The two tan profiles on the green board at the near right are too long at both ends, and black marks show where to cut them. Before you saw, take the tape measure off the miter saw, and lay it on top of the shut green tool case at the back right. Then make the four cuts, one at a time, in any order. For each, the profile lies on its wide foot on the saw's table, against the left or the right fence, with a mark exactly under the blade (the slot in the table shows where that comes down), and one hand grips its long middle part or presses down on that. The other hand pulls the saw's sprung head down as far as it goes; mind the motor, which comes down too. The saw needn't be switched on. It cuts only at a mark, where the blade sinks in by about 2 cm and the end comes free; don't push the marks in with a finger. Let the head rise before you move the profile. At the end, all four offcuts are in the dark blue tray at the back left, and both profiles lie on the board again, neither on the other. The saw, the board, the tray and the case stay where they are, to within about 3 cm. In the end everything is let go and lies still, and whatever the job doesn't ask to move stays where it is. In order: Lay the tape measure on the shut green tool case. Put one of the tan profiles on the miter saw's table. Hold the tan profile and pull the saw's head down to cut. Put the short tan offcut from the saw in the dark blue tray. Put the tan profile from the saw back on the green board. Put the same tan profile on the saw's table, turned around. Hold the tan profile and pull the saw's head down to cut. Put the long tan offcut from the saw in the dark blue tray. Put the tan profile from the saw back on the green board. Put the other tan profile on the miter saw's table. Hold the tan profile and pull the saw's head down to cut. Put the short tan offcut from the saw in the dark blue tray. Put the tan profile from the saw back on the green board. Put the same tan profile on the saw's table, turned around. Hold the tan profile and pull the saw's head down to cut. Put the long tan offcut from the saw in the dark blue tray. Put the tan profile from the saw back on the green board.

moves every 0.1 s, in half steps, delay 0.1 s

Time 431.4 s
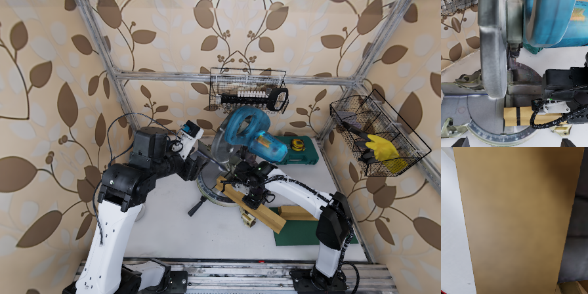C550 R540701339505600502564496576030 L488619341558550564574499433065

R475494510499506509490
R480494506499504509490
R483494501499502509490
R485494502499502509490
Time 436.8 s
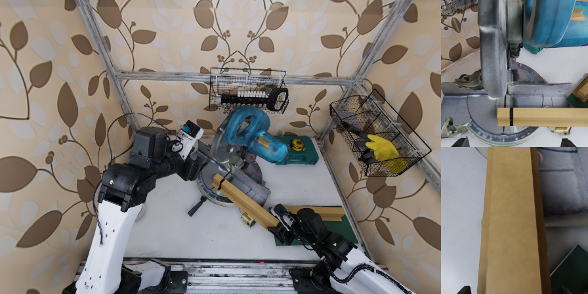C550 R558704321446566552569500572062 L488619341558550564574499433065

R490480508508496505500
R494488506505498503500
R496492502
R499494502
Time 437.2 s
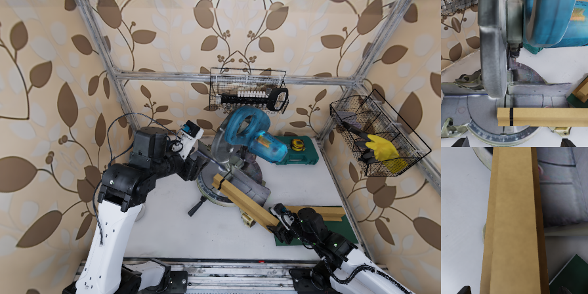C550 R557702322443563553568499573062 L488619341558550564574499433065

hold
hold
R500498500502500501460
R500498500500500500460
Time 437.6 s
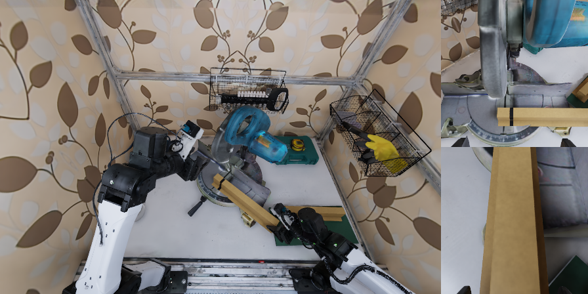C550 R557702322443563553568499573053 L488619341558550564574499433065

R500498500500500500467
R500500500500500500481
R500500500500500500481
R500500500500500500481
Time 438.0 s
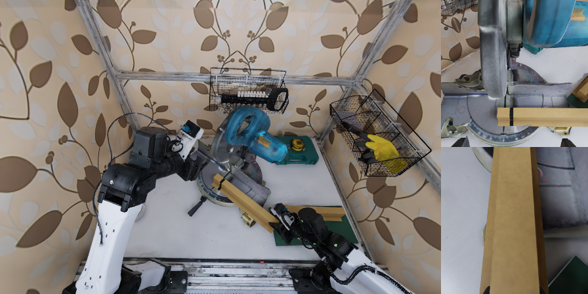C550 R557702322443563553568499573030 L488619341558550564575499433065

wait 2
R501490503502500501490 L512488508505500496500
R500482504502500504490 L523474512511500490500
R504476517 L539452525521500482500
R507472530506500506490 L554436535528498475500
R506470535506500506490 L550440537525498476500
R505472544508500505490 L551436542526496474500
